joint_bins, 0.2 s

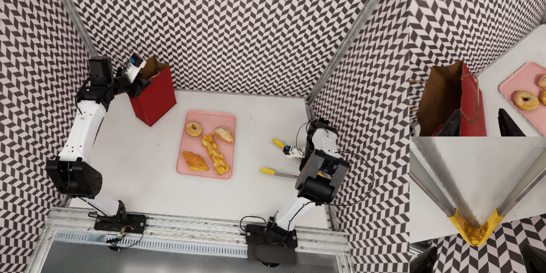R joints -22 106 77 -62 18 -90, 288 -479 80, -14 -29 -95, 92 -38 -2, 94. L joints 1 93 98 -35 29 30, 471 234 355, 77 -46 -45, -60 -77 -22, 40. Camera -130 -41 975, 51 3 -86, 8 -100 1

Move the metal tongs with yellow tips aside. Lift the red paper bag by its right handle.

123 131 115 146 128 122 255 124 136 129 136 125 126 108
